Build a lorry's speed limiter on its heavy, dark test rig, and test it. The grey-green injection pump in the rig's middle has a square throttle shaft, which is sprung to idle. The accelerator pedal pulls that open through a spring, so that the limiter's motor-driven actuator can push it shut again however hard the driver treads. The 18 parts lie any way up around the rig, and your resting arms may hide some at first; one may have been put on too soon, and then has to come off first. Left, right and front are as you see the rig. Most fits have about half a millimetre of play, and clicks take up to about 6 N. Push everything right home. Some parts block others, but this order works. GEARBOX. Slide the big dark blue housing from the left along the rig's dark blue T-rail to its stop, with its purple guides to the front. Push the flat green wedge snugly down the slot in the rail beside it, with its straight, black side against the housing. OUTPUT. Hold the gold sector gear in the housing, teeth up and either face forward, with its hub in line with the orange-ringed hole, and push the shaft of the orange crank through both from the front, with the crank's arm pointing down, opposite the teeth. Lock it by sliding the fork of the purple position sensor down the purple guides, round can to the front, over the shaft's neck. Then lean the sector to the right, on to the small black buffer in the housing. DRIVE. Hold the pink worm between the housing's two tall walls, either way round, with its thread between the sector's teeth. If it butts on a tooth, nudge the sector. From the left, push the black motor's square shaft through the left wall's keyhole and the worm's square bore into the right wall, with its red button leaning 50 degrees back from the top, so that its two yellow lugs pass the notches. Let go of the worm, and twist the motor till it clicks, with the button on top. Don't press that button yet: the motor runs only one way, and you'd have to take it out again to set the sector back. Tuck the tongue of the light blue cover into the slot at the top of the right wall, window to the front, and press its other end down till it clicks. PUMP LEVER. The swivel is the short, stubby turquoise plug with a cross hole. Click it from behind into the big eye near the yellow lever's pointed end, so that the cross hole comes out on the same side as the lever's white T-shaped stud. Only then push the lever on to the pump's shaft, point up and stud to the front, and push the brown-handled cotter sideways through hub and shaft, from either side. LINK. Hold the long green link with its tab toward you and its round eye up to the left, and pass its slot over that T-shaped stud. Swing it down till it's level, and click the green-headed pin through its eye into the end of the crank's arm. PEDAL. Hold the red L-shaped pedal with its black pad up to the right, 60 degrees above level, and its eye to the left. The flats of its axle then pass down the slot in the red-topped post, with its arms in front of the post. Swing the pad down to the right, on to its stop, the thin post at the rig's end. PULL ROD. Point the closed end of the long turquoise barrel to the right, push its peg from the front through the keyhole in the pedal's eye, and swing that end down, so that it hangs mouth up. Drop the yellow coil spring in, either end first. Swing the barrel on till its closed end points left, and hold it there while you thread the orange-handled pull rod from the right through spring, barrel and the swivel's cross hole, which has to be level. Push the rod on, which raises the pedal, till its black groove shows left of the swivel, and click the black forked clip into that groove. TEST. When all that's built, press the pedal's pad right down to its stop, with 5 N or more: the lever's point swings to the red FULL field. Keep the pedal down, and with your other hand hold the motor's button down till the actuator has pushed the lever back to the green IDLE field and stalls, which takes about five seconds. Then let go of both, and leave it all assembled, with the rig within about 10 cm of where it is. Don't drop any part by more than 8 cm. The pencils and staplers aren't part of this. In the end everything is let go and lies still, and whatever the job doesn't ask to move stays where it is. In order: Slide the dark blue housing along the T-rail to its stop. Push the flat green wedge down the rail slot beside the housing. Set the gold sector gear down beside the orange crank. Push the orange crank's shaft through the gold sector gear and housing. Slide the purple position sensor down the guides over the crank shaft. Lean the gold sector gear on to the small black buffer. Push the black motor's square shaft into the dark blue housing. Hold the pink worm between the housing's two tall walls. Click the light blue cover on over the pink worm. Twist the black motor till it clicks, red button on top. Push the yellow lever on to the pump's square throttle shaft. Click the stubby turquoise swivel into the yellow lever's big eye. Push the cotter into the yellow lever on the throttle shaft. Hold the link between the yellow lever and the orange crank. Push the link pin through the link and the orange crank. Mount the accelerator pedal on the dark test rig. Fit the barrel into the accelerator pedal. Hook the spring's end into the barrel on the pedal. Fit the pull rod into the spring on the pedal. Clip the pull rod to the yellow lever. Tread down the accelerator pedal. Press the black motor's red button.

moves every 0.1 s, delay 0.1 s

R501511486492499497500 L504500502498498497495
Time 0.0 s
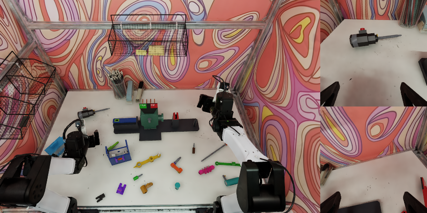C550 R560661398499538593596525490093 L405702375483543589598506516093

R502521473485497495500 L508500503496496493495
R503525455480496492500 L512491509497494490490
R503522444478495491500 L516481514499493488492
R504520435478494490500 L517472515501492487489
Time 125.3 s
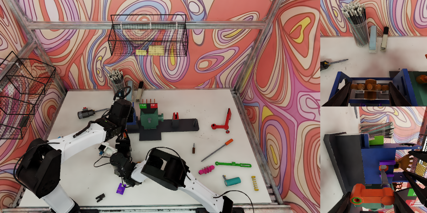C550 R456698370497501600505400501060 L455675393492550586600506505055

L502510501
L502509501
L502510501
L502512501
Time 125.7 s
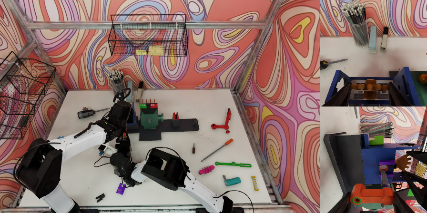C550 R456698370497501600505400501060 L455677393493549587600505506055

L502512501
L501514502
L500515502
L500514502
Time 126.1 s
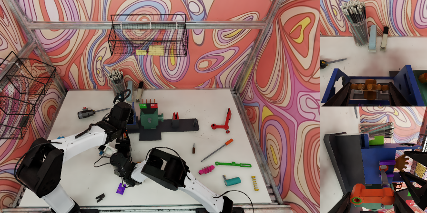C550 R456698370497501600505400501060 L455678393493548587600505506055

L500515502498500500490
L499515502497500501490
L499513501497500501490
L499510501
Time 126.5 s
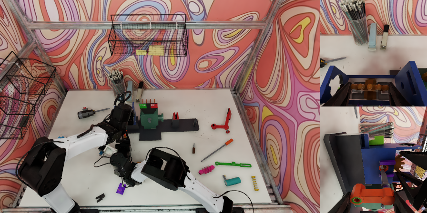C550 R456698370497501600505400501060 L455681393493549587600505506055

L500508501
L499508501
L499508501
L500507501
L501504500
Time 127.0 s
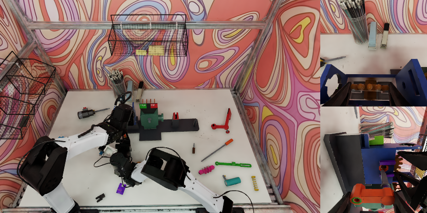C550 R456698370497501600505400501060 L455682393492550586600506505055

L501502500
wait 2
L502500500
L503501501
L503501501
L502501501
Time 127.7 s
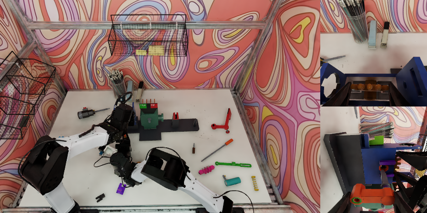C550 R456698370497501600505400501060 L455683393492550586600506505055

L501499500
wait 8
R500499500
R501499500
R500498501500501501490
R500496501
R499496502
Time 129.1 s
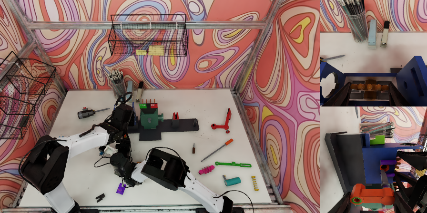C550 R456699370497501600504400501060 L455684393492551586600506505055

R498495502
R498495501
R499494501
R499494501
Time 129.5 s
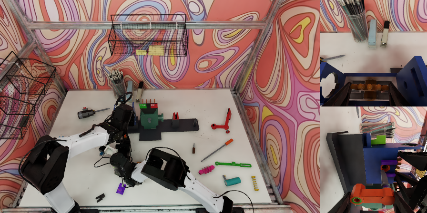C550 R456699370497501600504400502060 L455684393492551586600506505055

R498494501
R499494501
R499494501
R499494501
R499494501
R499496501
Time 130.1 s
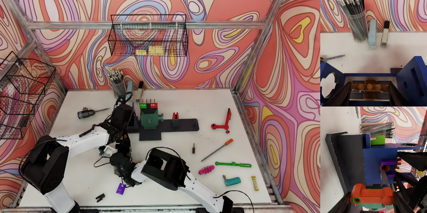C550 R456698370497501600504400501060 L455684393492551586600506505055

R500497501
R500498501
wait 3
R499499502
R499499503
R499499504
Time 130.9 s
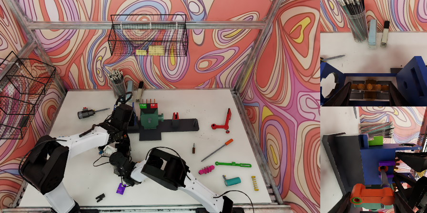C550 R455697371497501600505400501060 L455684393492551586600506505055

R500500504
R500501504
R499501504
R498501504
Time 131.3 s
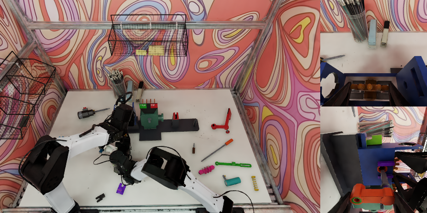C550 R456697372498501600506400501060 L455684393492551586600506505055

R498501505
R498502506
R498502506
R498502507
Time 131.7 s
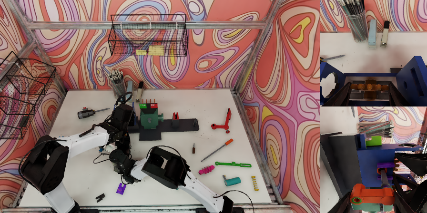C550 R456697373498501600505400501060 L455684393492551586600506505055

R499502508
R499503510500498500490
R499503512
R499503514
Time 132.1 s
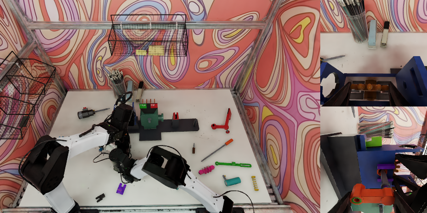C550 R455697374497501600504400502060 L455683393492551586600505506055

R499502513
R499501511
R499501510
R499501509
